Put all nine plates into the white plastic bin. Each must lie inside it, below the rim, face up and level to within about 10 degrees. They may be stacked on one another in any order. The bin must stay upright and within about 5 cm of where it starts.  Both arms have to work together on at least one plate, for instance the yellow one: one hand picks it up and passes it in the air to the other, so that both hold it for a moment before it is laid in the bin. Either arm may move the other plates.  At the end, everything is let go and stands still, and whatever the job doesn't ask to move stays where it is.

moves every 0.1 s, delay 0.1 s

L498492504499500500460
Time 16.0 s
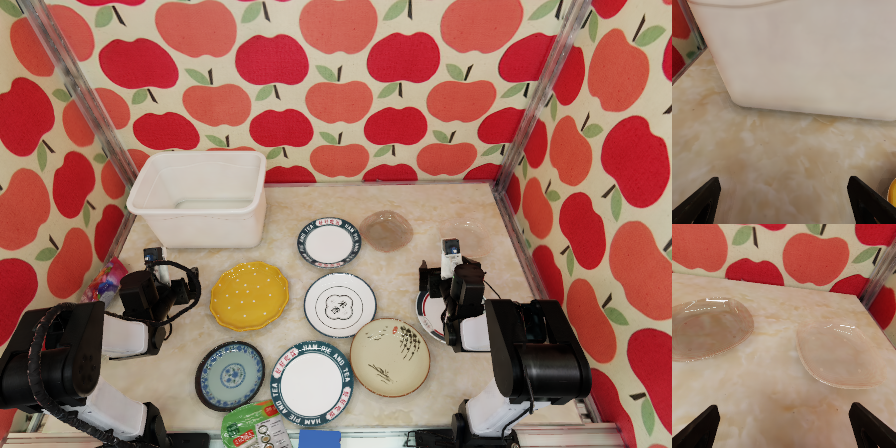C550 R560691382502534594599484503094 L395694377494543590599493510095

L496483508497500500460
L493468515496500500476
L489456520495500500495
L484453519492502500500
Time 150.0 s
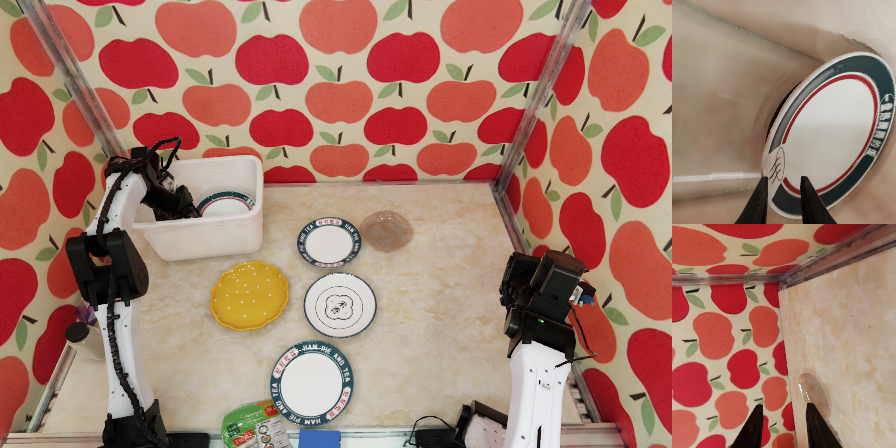C550 R587656358522546586492589455032 L400689417534590529583457536025

L497509497498499499500
L495508497
L496505497
L497502497
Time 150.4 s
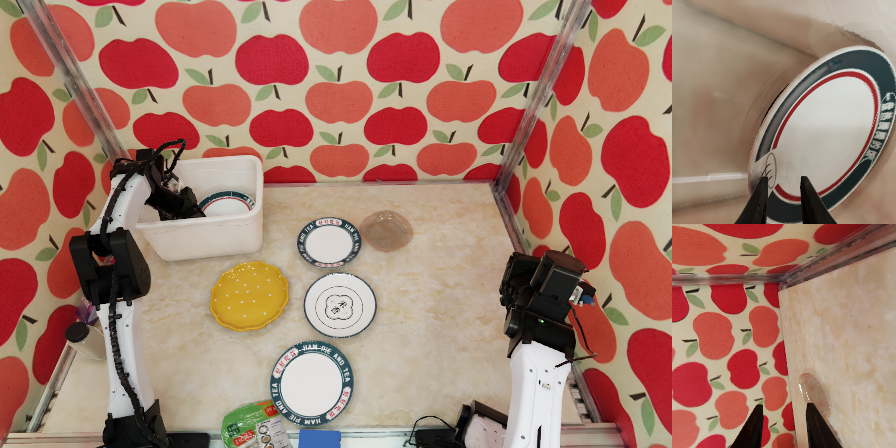C550 R587656358522546586492589455032 L401691417535589528583456535025

L496502497
L496502497
L496501497
L496501497
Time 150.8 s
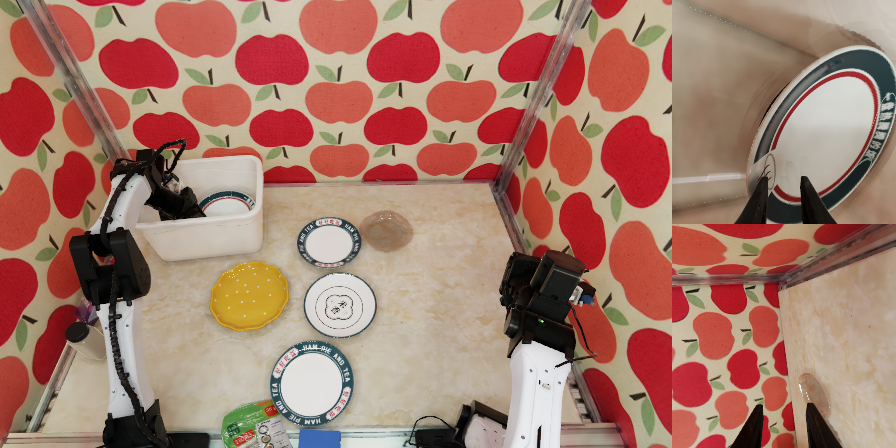C550 R587656358522546586492589455032 L401691417536589528583456535025

L496501497
L497500498
L497499499
L497499499
L497499499
L497499499
L497499499
L493497497
L488495495
L485488494
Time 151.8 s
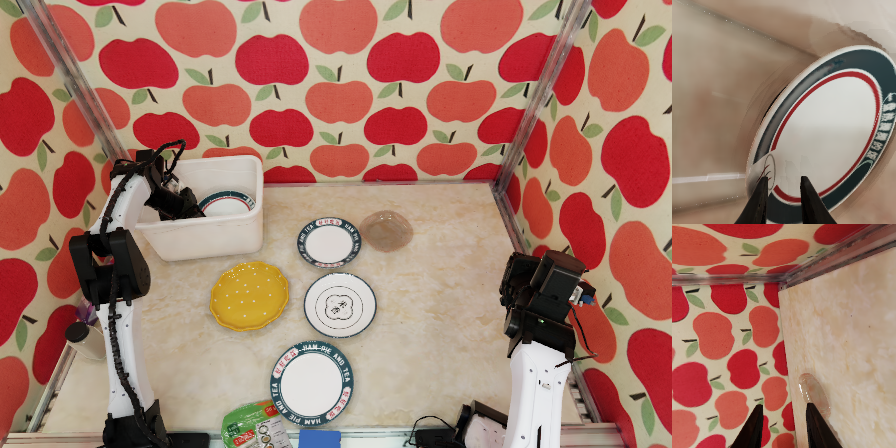C550 R587656358522546586492589455032 L401692417536589528582456536025

L485480493
L488475492502505498500
L492473492505510496500
L502480496506511495500
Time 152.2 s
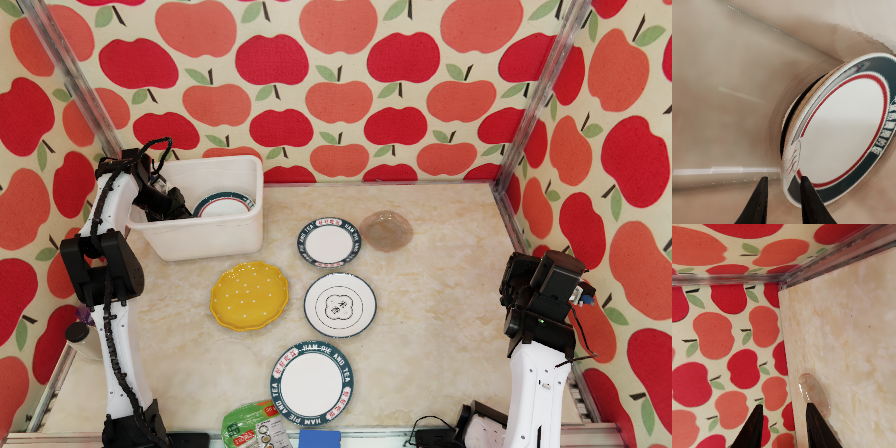C550 R587656358522546586492589455032 L392688413533591526582458539025

L511487500506510494500
L517489504506508495500
L517489506506506495500
L516489507506506495500
